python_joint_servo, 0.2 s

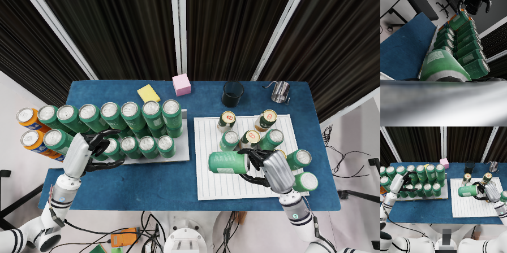R joints 18 -74 2 -102 -105 90 4, 325 -164 269, 17 92 -36, 68 16 72, 62, tips -26 85 132, -36 135 143, -42 84 99, -60 84 95, -65 80 62. L joints -24 -73 -2 -96 100 98 -16, 352 184 319, 17 -96 -22, 63 -6 78, 89, tips 20 74 139, 30 151 143, 34 83 89, 46 79 72, 62 74 65. Camera 198 -12 861, 38 0 -93, 1 -100 0
right.servo_j([0.316, -1.296, 0.033, -1.786, -1.841, 1.577, 0.066])
right.gripper.move(0.062)
right.move_thumb(-0.026, 0.085, 0.132)
right.move_index(-0.036, 0.135, 0.143)
right.move_middle(-0.042, 0.084, 0.099)
right.move_ring(-0.060, 0.084, 0.095)
right.move_little(-0.065, 0.080, 0.062)
left.servo_j([-0.426, -1.278, -0.042, -1.674, 1.743, 1.707, -0.284])
left.gripper.move(0.089)
left.move_thumb(0.020, 0.074, 0.139)
left.move_index(0.030, 0.151, 0.143)
left.move_middle(0.034, 0.083, 0.089)
left.move_ring(0.046, 0.079, 0.072)
left.move_little(0.062, 0.074, 0.065)

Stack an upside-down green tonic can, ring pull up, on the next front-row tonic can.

right.servo_j([0.340, -1.469, 0.079, -1.713, -1.840, 1.628, 0.115])
right.gripper.move(0.014)
left.servo_j([-0.436, -1.424, -0.068, -1.667, 1.740, 1.727, -0.253])
left.gripper.move(0.096)
left.move_thumb(0.020, 0.075, 0.139)
